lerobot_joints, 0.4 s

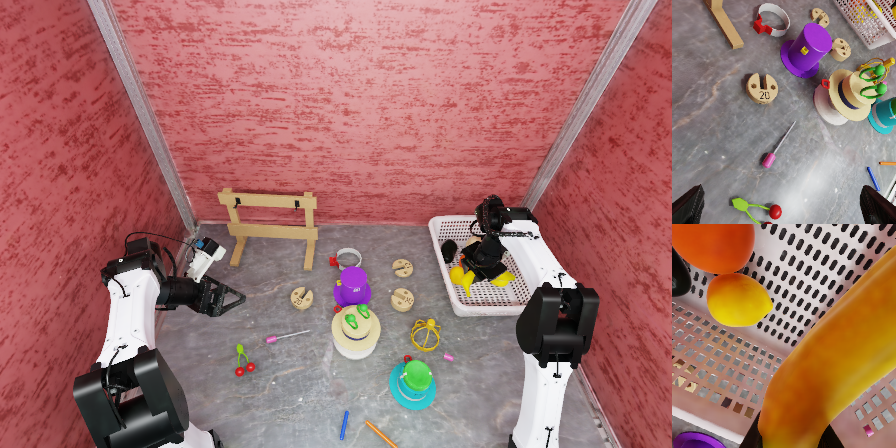R joints -1 125 118 -78 -2 57, 444 -307 131, 9 2 -100, -84 -53 -9, 23. L joints 25 91 80 -72 50 48, 322 311 222, 39 -66 -65, -55 -73 41, 91. Camera -97 72 888, 69 0 -72, 1 -100 2
{"right_j1.pos": -1.3, "right_j2.pos": 124.9, "right_j3.pos": 118.3, "right_j4.pos": -78.2, "right_j5.pos": -1.9, "right_j6.pos": 57.2, "right_grip.pos": 26, "left_j1.pos": 25.2, "left_j2.pos": 90.5, "left_j3.pos": 79.9, "left_j4.pos": -72.5, "left_j5.pos": 49.9, "left_j6.pos": 48.5, "left_grip.pos": 100}

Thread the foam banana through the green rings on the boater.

{"right_j1.pos": 6.2, "right_j2.pos": 114.7, "right_j3.pos": 114.1, "right_j4.pos": -81.6, "right_j5.pos": -1.2, "right_j6.pos": 64.6, "right_grip.pos": 14, "left_j1.pos": 25.2, "left_j2.pos": 90.5, "left_j3.pos": 79.9, "left_j4.pos": -72.5, "left_j5.pos": 49.9, "left_j6.pos": 48.5, "left_grip.pos": 100}
